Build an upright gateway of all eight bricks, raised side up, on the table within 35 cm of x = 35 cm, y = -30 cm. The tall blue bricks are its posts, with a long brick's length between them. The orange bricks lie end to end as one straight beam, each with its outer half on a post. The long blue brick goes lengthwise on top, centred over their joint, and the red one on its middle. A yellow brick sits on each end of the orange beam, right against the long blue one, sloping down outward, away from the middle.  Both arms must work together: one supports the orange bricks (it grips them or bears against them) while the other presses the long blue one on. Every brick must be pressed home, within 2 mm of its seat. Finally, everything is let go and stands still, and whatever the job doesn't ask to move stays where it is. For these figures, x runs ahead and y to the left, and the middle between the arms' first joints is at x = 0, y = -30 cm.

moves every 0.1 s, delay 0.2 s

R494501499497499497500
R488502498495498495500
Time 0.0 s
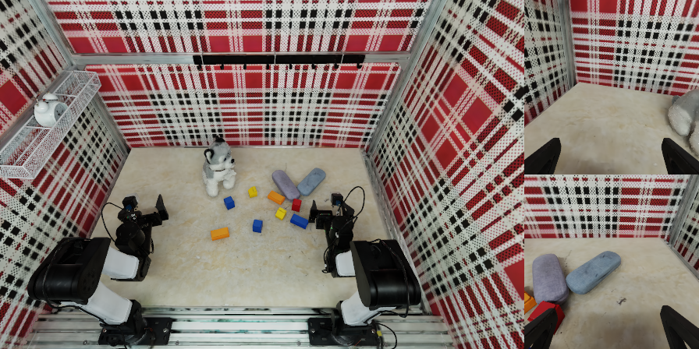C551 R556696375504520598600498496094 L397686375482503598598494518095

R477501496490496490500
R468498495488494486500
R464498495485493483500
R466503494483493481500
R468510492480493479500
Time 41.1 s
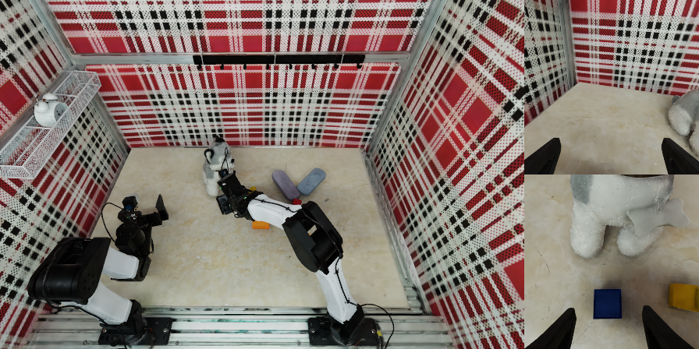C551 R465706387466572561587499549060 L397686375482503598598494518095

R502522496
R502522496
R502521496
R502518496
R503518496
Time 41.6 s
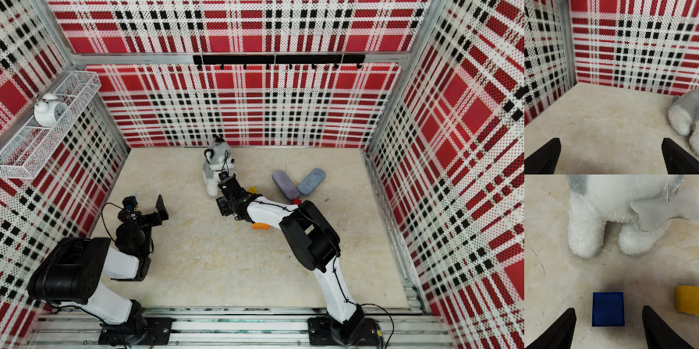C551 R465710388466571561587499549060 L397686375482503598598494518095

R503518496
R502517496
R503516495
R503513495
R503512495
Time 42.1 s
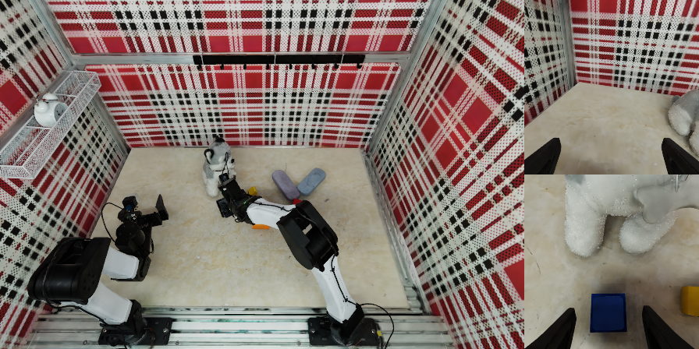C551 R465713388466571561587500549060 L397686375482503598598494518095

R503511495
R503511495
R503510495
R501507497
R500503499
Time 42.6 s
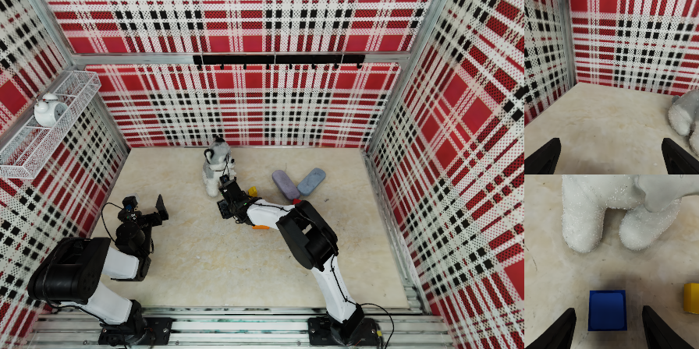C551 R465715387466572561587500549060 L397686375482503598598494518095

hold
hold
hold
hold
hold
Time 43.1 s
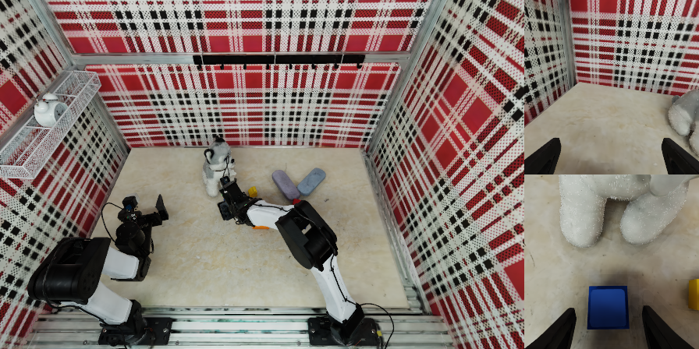C551 R465716387466573560587500549060 L397686375482503598598494518095

R501499500501500500460
R500499500501500500460
R500500500500500500460
R501500500500500499469
R501500500500500499469
R501500500500500499469
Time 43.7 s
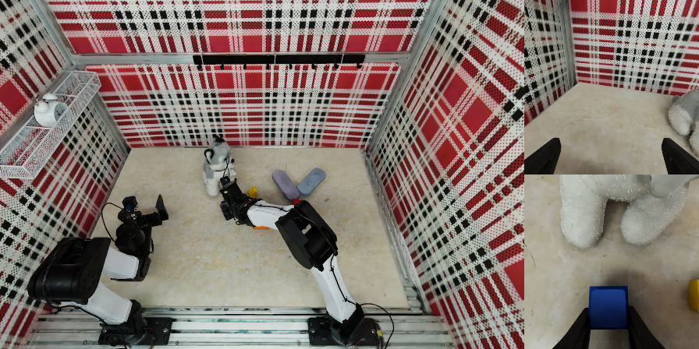C551 R465716387466572560587501549031 L397686375482503598598494518095

R501488500
R501477500
R505456496
R509435492
R516431483
R520433478504501503490
R525448472503501503490
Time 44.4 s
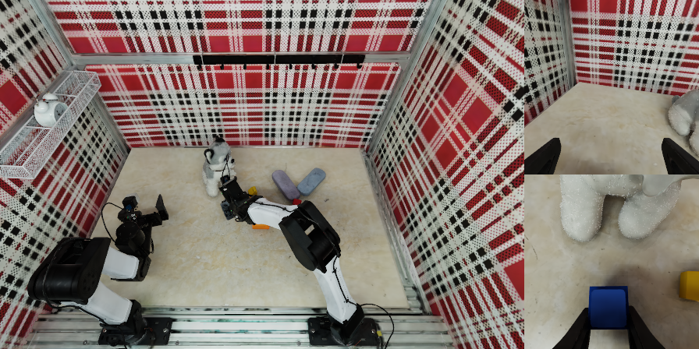C551 R467711384468575558587500549031 L397686375482503598598494518095

R522473475
R523487473
R525490470
R530487465
R520479475504501502490
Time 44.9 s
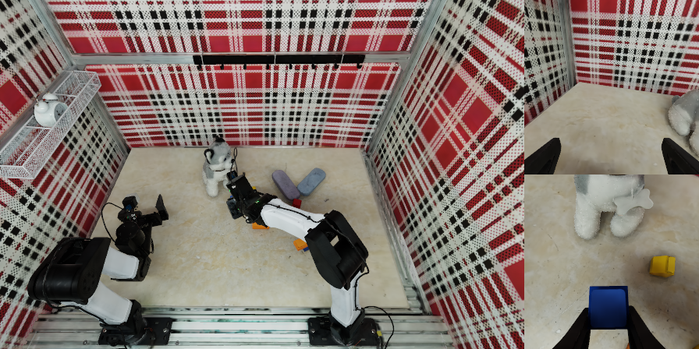C551 R476698375467574559587500549031 L397686375482503598598494518095

R518477477505501503490
R519482474504501503490
R526488468503502502490
R519486476503502502490
R519484477504502503490
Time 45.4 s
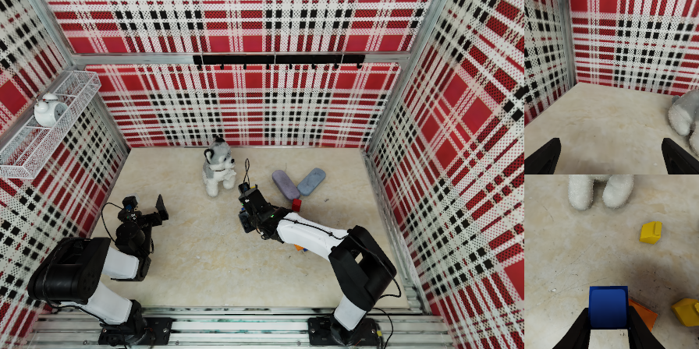C551 R487698363469575558588499548031 L397686375482503598598494518095

R521487475503501502490
R528491468503501502490
R521489475503501502490
R521491475502501502490
R523495473
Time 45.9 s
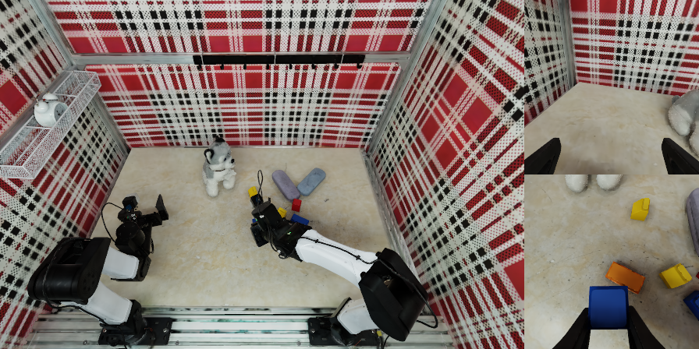C551 R496696352468574559588500547031 L397686375482503598598494518095

R529500467501502500490
R523498474
R522503476
R524510475
R529517469
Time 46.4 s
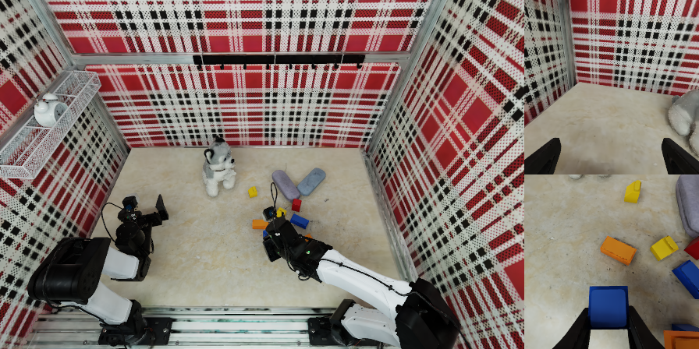C551 R504696341468573561588500547031 L397686375482503598598494518095

R521510477
R513514486
R508520492
R507526493
R504519496503502502490
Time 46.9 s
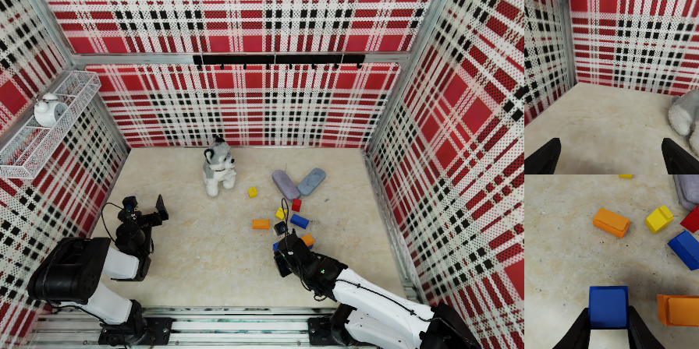C551 R513703332469574560589500546031 L397686375482503598598494518095

R498505501504502504490
R495501504505501504490
R495501506504501504490
R497505504504501503490
R497504503503501502490
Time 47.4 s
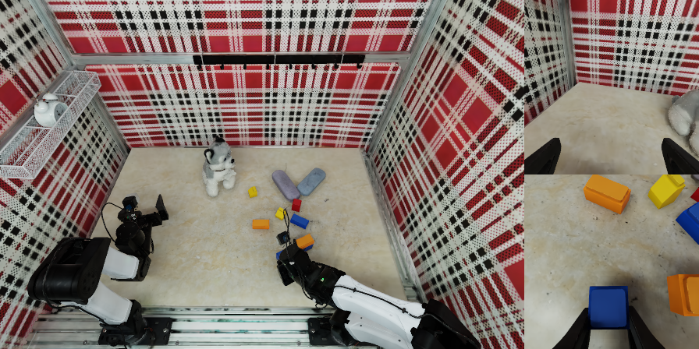C551 R515713329470575559589499546031 L397686375482503598598494518095

R497502504503501503490
R496501504504501503490
R497502504503501503490
R498503502503501502490
R499503501
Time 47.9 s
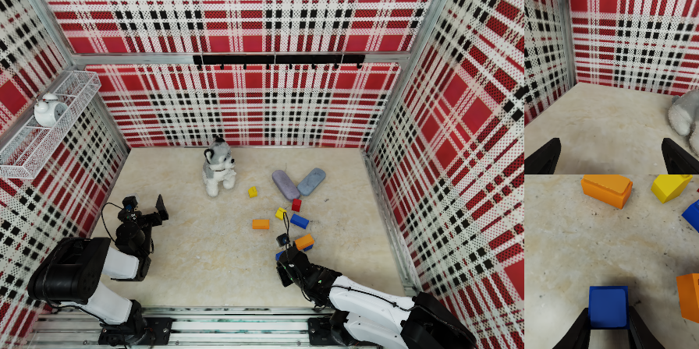C551 R515716330470574560589499545031 L397686375482503598598494518095

R501503499
R502503498
R503503497
R503503497
R503503497
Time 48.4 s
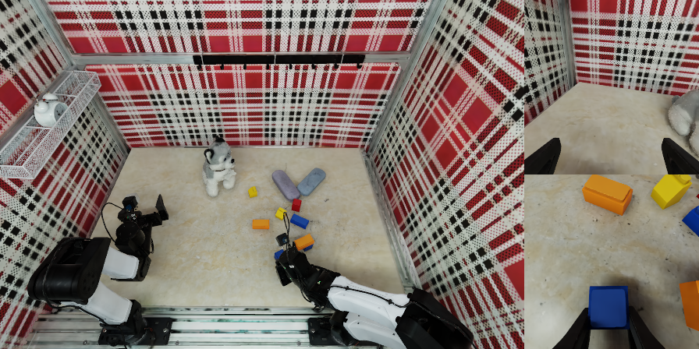C551 R514716331468572562589500545031 L397686375482503598598494518095

R503503497
R503503497
R503503497
R502503498
R502503498
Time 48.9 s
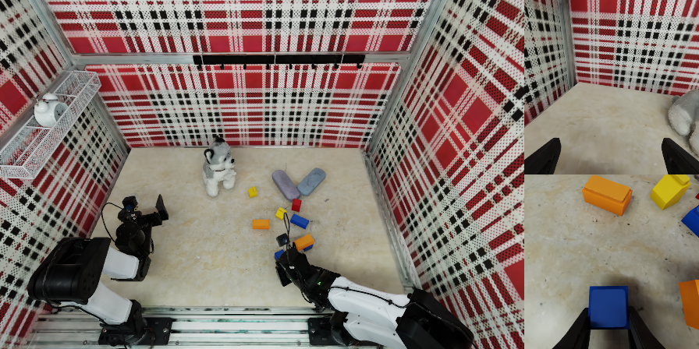C551 R514716331468571563589500545031 L397686375482503598598494518095

R502503498
R502502498
R502502498
R502502498
R501502499
R501502499
R501502499
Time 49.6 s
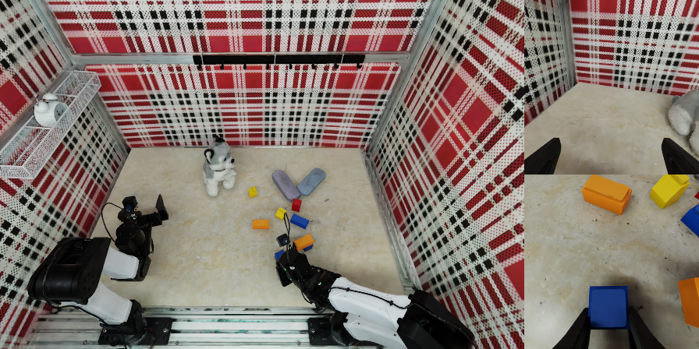C551 R514716331469571563590500545031 L397686375482503598598494518095

R501502499
R501502499
hold
R500500499499499499529
R501499499499499500529
R500498500499499500526
R494490506503500504500
R490474509505500506500
R488460511506500507500
R482450521505495502500
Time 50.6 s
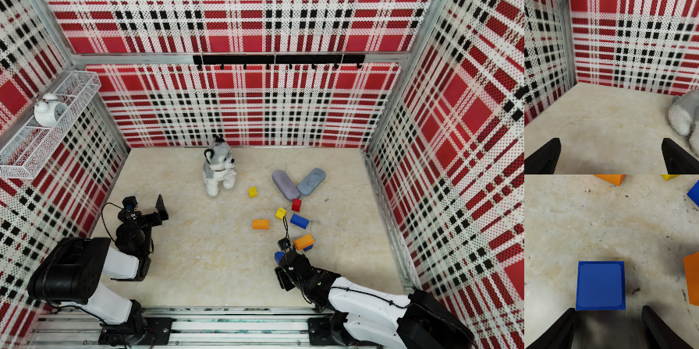C551 R517720327474578557589497545059 L397686375482503598598494518095

R476446529504490497500
R474459532501485491500
R476473531498482488500
R477484528497479487500
R476485530497478488500
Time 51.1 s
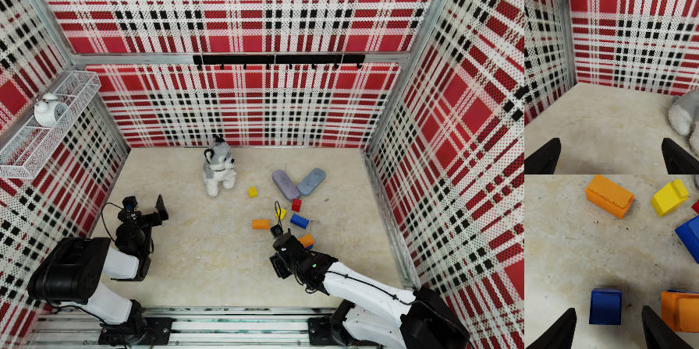C551 R513709333477582552585491552059 L397686375482503598598494518095

R473485531498476489500
R473485533497476490500
R474486533497475490500
R475486532496475491500
R476488531495475491500
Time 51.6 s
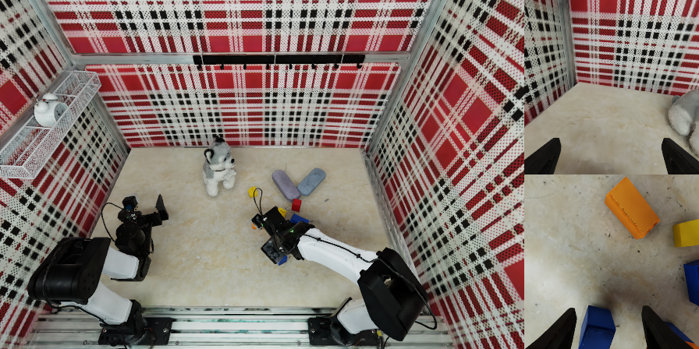C551 R508709342486593535566483573059 L397686375482503598598494518095

R477489531494475492500
R478490530493474492500
R479491529493474493500
R479492528492474494500
R480494527491474494500
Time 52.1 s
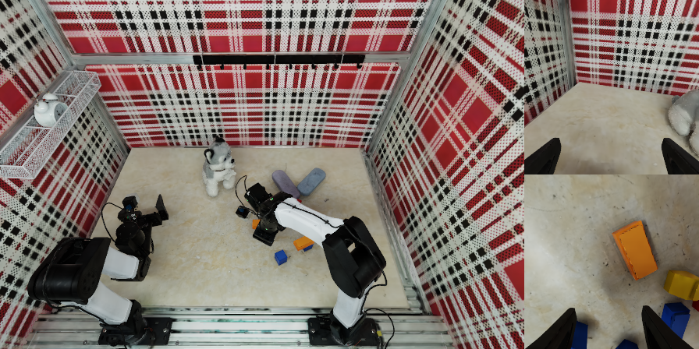C551 R501708353494598519540485590059 L397686375482503598598494518095

R486495519494481497500
R489497516494482498500
R491498513493484498500
R486498519494485500500
R488499516496488501500
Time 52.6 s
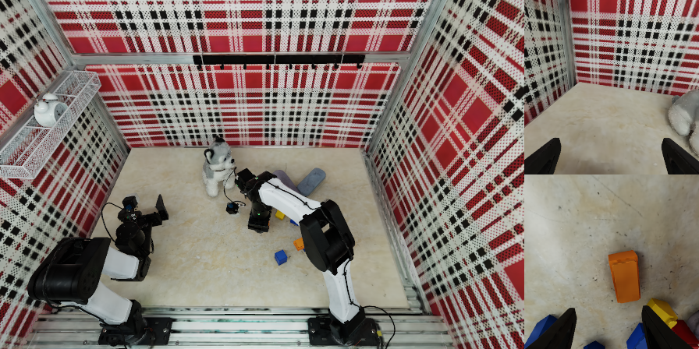C551 R496708361501600505516495599059 L397686375482503598598494518095

R493501509498491502500
R494502507499494503500
R492503510501496504500
R491506512501496504500
R490507514502497504500
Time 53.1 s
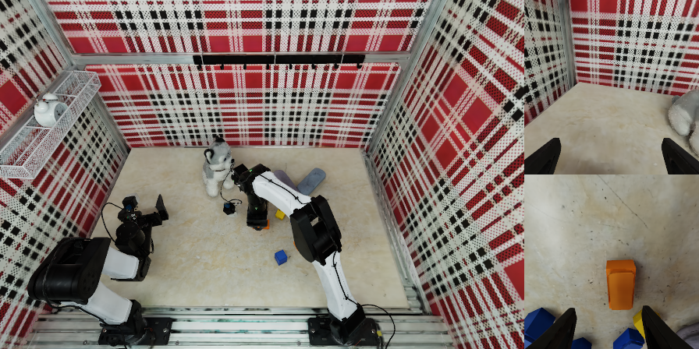C551 R495709363504600498504502600059 L397686375482503598598494518095

R490505514502497505500
R490501514503498505500
R490498514504498506500
R490496514504499506500
R490497513504499506500
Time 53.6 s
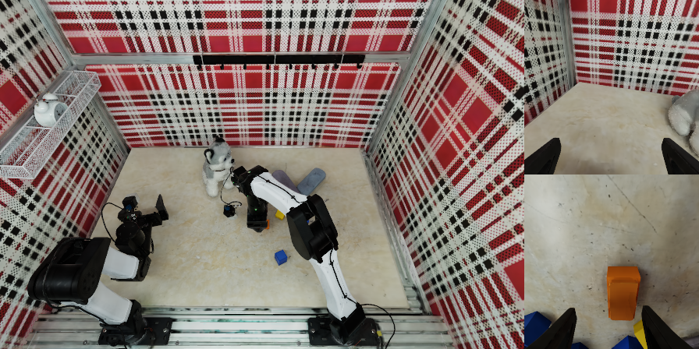C551 R495712363506600495501505600059 L397686375482503598598494518095

R490496513504499506500
R491498512504499505500
R493499509503500504500
R496501505
R498501502
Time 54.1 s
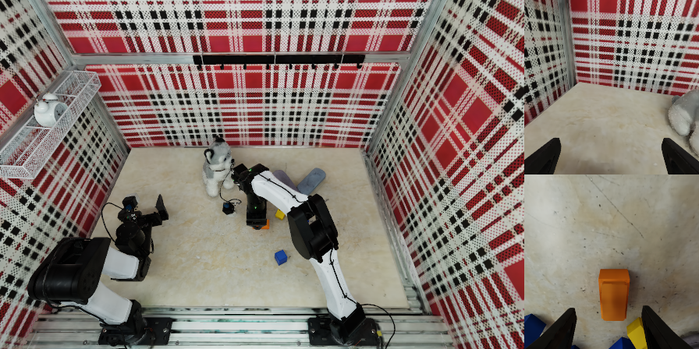C551 R493711365502600498500502600059 L397686375482503598598494518095

hold
hold
hold
hold
R502508499
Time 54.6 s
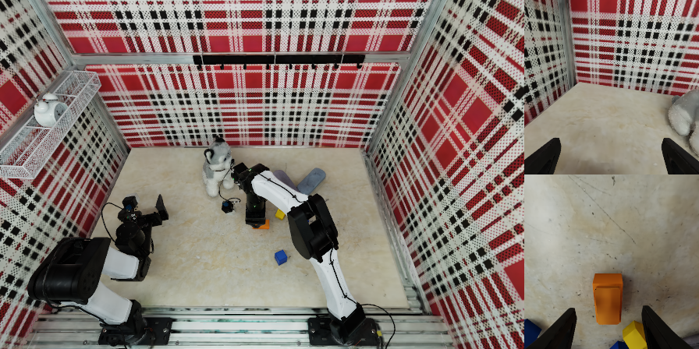C551 R492711366500600499500501600059 L397686375482503598598494518095

R503513498
R503515498500500498500
R504516497
R502514499
R503514499
R504514499
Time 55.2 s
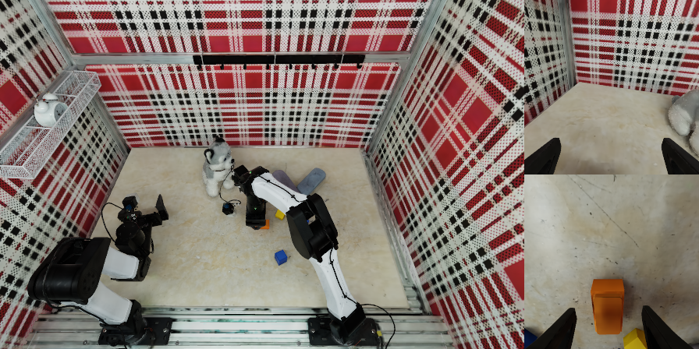C551 R492715366500600499501501600059 L397686375482503598598494518095

R504511499
R504511498
R504511498
R504511498
R504508498
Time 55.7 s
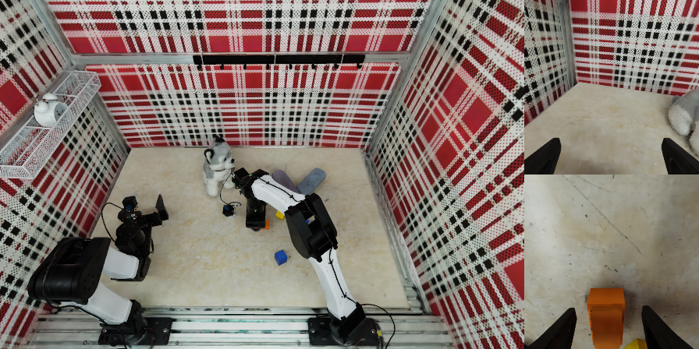C551 R492718367500600500501500600059 L397686375482503598598494518095

R504506498
R504505498
R505504497
R505504497
R505504497
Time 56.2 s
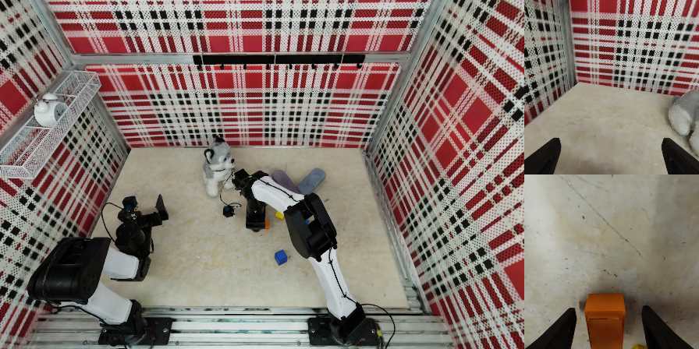C551 R492719367500600500501500600059 L397686375482503598598494518095

R503502499
hold
hold
hold
hold
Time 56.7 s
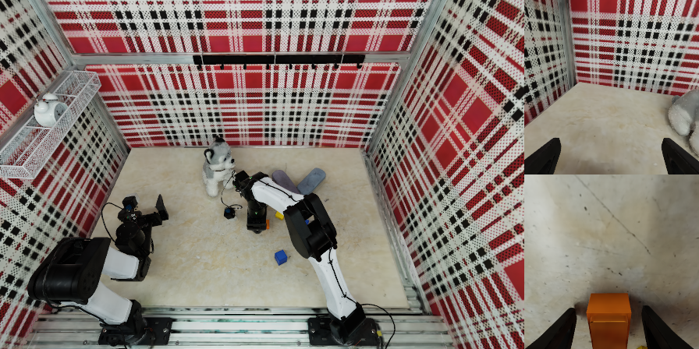C551 R493721366502600499500501600059 L397686375482503598598494518095

R500499500500500501460
R500499500500500501460
R499499500500500501460
R499499499500500500471
R499499499500500500471
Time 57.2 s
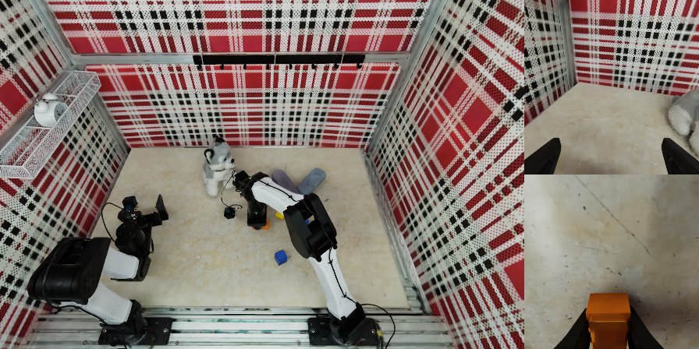C551 R493721366502600499500501600029 L397686375482503598598494518095

R500499500500500500471
R500490500
R500480500500500501490
R500460499501499501490
R499441498502499502490
R499432484503495503490
R502430468503491503490
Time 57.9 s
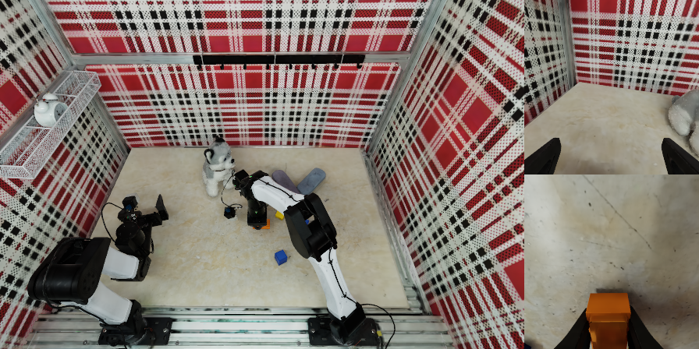C551 R493718366503600498501502600029 L397686375482503598598494518095

R506446454502487502490
R507466447500485500490
R508485448499485499490
R516492458499485499490
R522492465500484500490
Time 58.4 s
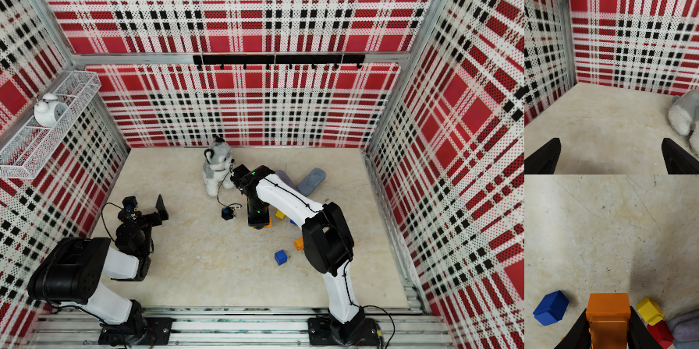C551 R495700354501600501490499599029 L397686375482503598598494518095

R524488472502484502490
R529487480503484503490
R533490485503484503490
R536492489502485503490
R524493495502489503490
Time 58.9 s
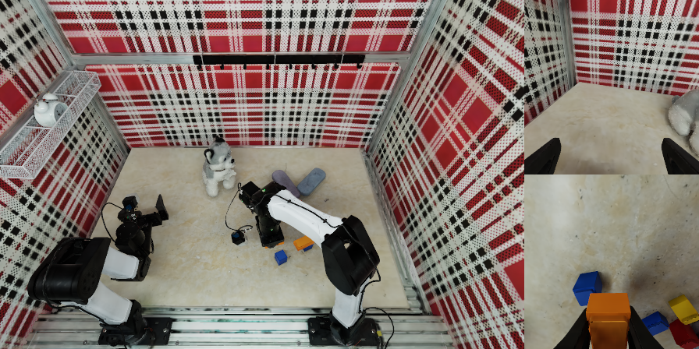C551 R505700339504600497472504596030 L397686375482503598598494518095

R517499496502489503490
R512505496502489502490
R513509493501490502490
R510505495502491502490
R503503499503494503490
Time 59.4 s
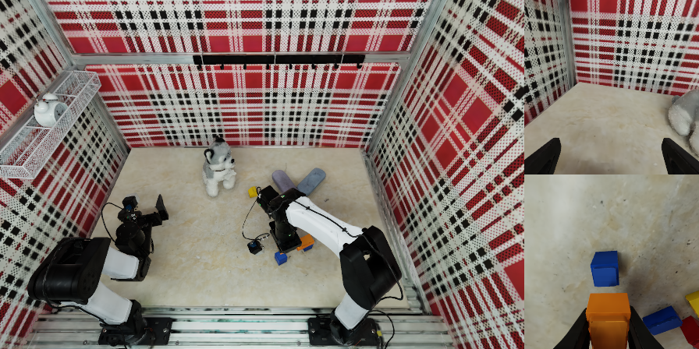C551 R516702335504600497461505592030 L397686375482503598598494518095

R497502501504496503490
R494502502503497503490
R494502501503498503490
R494501501502498502490
R494502499
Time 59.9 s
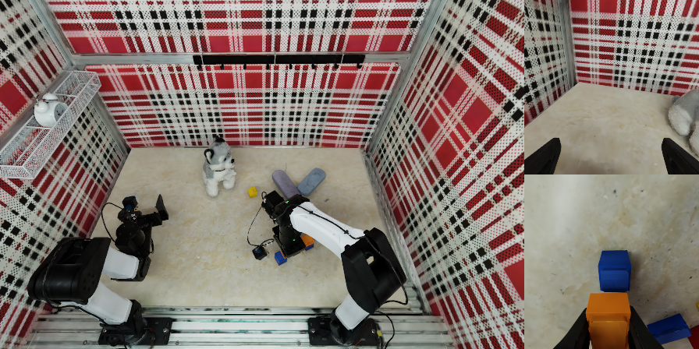C551 R518706334503600497457504590030 L397686375482503598598494518095

R493503499
R494503498
R495502498
R496501498
R497500498
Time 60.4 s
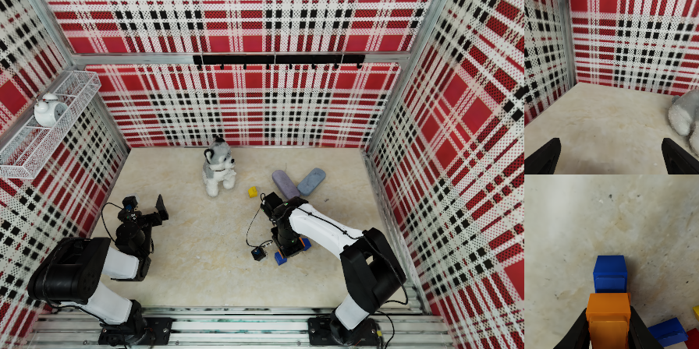C551 R517708334502600499456502590030 L397686375482503598598494518095

R498500498
R498500497
R498500498
R499500498
hold
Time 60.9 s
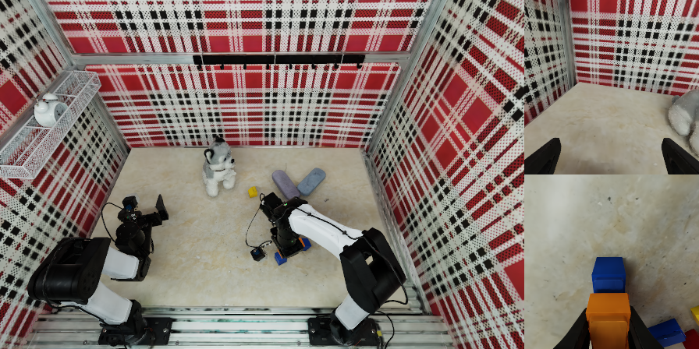C551 R516708334502600500455501589030 L397686375482503598598494518095

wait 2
R498501498
R495502497
R494502496
R496503498
R498504500
R499505501
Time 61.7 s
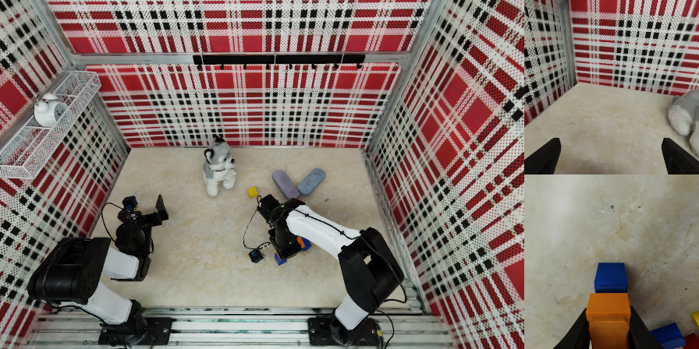C551 R515708333502600499455502589030 L397686375482503598598494518095

R499507501
R499506501
R499504501
R499502502
R499501502
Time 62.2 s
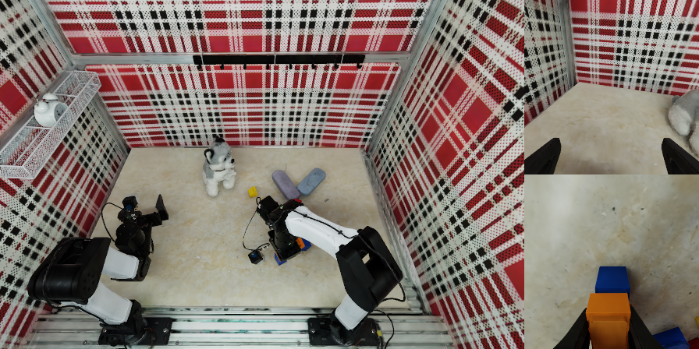C551 R515710333502600498455503589030 L397686375482503598598494518095

R499501502
R499501502
R499501502
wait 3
R499501501501498501490
R498501502501495501490
R498501502500501500490
R498501502500506500490
R497502503500502500490
R496502504500495500490
